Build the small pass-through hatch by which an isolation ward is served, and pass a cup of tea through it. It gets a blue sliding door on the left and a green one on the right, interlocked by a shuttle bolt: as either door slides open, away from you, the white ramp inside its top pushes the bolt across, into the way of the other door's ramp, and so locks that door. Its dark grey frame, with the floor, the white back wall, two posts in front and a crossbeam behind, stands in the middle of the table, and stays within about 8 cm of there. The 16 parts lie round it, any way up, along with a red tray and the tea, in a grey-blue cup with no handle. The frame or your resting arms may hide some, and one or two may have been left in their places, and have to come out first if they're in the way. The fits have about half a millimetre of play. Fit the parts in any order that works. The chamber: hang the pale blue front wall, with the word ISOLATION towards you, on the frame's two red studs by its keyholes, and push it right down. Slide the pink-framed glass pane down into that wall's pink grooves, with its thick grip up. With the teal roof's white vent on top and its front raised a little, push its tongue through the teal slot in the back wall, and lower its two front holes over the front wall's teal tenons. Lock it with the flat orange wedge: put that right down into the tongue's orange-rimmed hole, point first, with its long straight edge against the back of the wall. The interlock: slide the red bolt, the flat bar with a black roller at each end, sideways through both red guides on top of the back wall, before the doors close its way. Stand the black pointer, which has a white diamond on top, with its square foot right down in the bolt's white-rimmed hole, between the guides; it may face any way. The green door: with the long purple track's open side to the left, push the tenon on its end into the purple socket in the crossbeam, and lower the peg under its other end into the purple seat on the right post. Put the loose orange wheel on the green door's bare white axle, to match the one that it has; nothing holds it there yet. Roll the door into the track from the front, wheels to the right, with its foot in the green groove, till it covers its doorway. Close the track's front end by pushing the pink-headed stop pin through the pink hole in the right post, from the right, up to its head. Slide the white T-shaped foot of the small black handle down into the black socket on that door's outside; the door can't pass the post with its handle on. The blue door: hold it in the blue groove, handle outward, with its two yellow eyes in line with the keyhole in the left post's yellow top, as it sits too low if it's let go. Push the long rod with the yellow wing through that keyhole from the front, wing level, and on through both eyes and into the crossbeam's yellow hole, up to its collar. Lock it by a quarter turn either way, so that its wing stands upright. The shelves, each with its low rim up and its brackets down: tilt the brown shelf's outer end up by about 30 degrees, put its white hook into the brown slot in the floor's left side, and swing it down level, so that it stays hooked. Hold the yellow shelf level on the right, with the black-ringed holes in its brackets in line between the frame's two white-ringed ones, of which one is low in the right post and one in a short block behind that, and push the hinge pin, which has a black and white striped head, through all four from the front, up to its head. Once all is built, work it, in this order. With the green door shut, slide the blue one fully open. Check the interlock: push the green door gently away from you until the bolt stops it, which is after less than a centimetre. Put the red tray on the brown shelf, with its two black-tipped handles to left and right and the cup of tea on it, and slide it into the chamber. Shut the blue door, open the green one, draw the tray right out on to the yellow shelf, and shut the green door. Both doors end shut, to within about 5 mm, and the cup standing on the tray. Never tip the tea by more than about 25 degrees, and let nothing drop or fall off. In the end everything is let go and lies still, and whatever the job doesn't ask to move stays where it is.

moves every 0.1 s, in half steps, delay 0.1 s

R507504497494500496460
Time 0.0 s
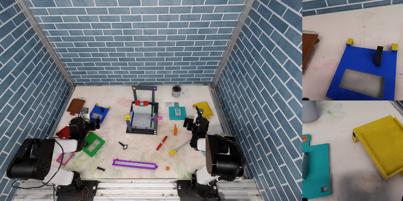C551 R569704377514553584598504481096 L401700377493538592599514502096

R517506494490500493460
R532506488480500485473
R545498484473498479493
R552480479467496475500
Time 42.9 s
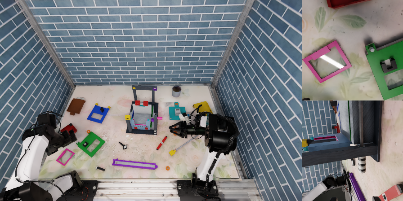C551 R528702357404526508526596492037 L382691327483596522578500563094

L446532472505440511500
L456520480505456511500
L459520483505462511500
L463520486505466511500
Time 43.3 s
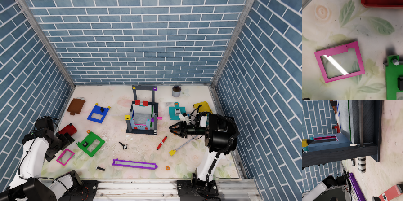C551 R528702357404526508526596492037 L377696324478596518563500578094

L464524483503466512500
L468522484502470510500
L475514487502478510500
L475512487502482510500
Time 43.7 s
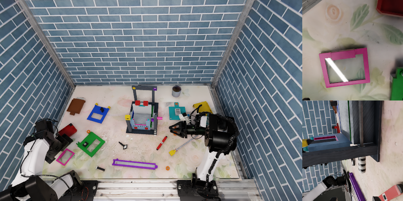C551 R528702357404526508526596492037 L374699323475595517552499585094

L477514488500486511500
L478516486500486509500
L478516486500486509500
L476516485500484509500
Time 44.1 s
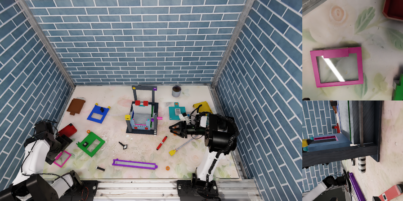C551 R528702357404526508526596492037 L373701322474595516549499587094

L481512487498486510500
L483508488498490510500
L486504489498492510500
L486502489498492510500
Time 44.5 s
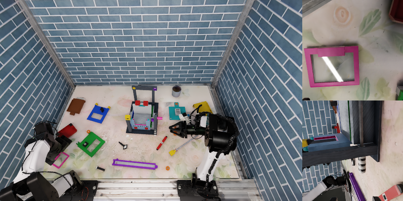C551 R528702357404526508526596492037 L372702322473595516547499588094

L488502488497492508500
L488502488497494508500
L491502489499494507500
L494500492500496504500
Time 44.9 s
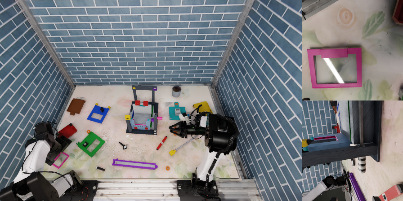C551 R528702357404526508526596492037 L371703321471595514545501589094

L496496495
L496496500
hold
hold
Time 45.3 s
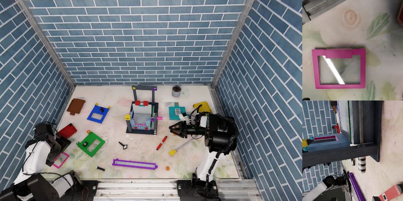C551 R528702357404526508526596492037 L371703321469594514544501590094

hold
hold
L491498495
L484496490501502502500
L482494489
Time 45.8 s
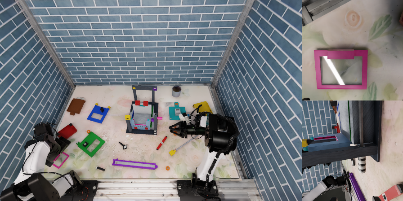C551 R528702357404526508526596492037 L369703319468594513542502591094

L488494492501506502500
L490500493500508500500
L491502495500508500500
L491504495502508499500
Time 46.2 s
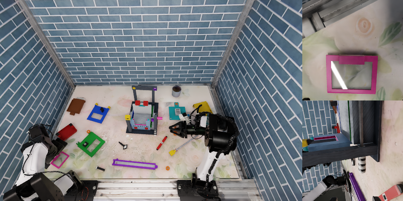C551 R528702357404526508526596492037 L366702317466593513542503591094

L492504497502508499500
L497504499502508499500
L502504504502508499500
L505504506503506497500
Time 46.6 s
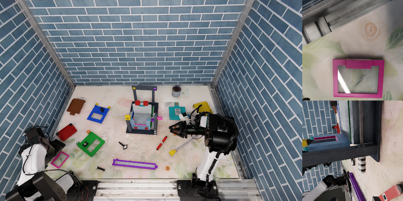C551 R528702357404526508526596492037 L364702316465593513543503590094

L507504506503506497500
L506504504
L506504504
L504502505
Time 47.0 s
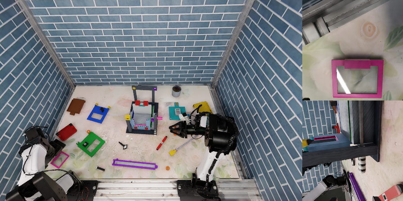C551 R528702357404526508526596492037 L365702316466593514544502590094

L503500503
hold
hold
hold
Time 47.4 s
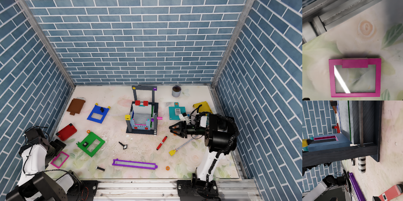C551 R528702357404526508526596492037 L365703317467593515545501589094

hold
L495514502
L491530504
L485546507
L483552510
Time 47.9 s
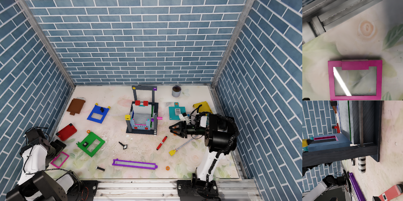C551 R528702357404526508526596492037 L365706317468594514545502589094

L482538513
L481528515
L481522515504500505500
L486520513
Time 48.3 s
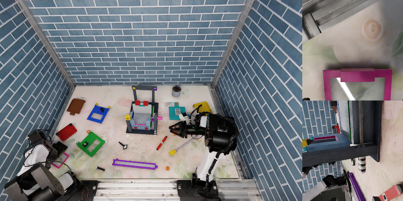C551 R528702357404526508526596492037 L363712318468594514545502589094

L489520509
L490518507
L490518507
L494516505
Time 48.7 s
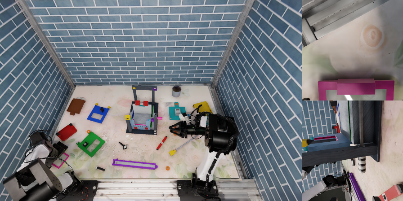C551 R528702357404526508526596492037 L361715318467593515545501590094

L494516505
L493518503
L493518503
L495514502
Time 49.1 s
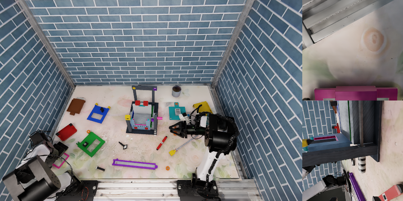C551 R528702357404526508526596492037 L360718319467593515544501590094

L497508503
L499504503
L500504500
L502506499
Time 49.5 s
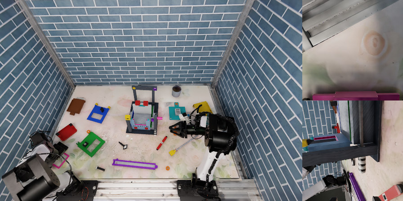C551 R528702357404526508526596492037 L360718319466593516545501590094

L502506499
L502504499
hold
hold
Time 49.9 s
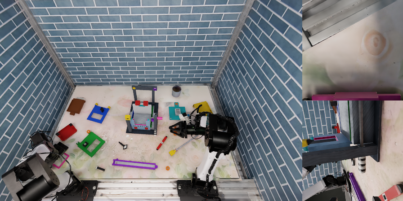C551 R528702357404526508526596492037 L360718319467593515545501590094

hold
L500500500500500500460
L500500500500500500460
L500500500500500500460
